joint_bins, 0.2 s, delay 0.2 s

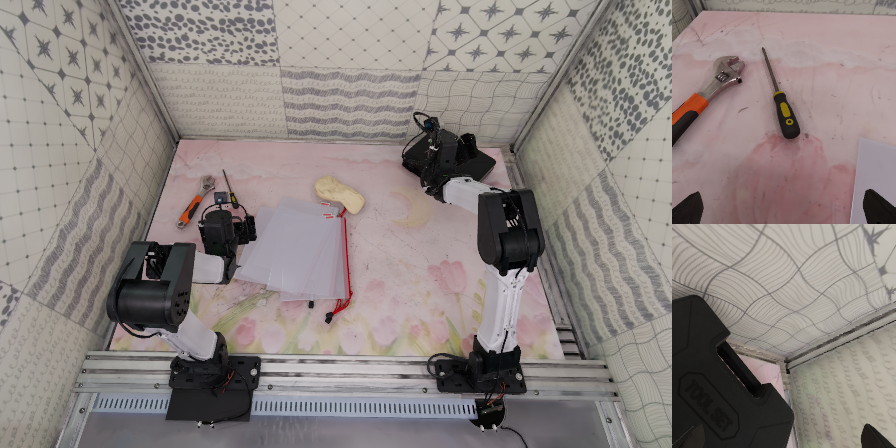R joints 11 123 83 23 41 -38, 590 -308 161, 82 -52 -23, -19 -64 75, 88. L joints -2 92 24 39 -12 -2, 383 327 61, 86 18 -48, 17 -98 -5, 94. Camera -154 46 889, 54 -1 -84, 1 -100 2

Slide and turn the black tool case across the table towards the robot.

121 133 144 102 122 161 240 128 128 128 128 128 128 255
